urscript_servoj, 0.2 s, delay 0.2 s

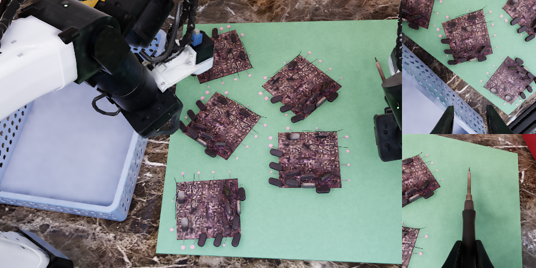R joints 34 70 25 -5 23 15, 274 -191 69, 69 2 -72, 15 -98 11, 15. L joints -31 80 61 -58 4 20, 235 154 136, 15 -17 -97, -77 -64 -1, 39. Camera -121 -3 736, 48 14 -87, 7 -99 -12
servoj([0.5954, 1.2210, 0.4313, -0.0885, 0.3968, 0.2621]) # right
rq_move(216) # right
servoj([-0.5389, 1.4031, 1.0651, -1.0175, 0.0643, 0.3542]) # left
rq_move(150) # left

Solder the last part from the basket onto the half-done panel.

servoj([0.6504, 1.4795, 0.4356, 0.2995, 0.6691, 0.5176]) # right
rq_move(255) # right
servoj([-0.2797, 1.1295, 0.8990, -0.9314, 0.1290, 0.3291]) # left
rq_move(149) # left
